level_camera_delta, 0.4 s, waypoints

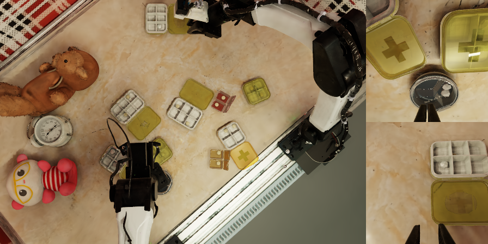R 24 800 351, -64 77 -1, 0 2 100, 22. L -91 793 -94, 1 100 -2, 84 0 54, 1. Camera 862, 0 100 9, 100 0 0

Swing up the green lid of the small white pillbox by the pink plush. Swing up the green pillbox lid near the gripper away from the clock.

R500500500500500500501 L465499485515480516515
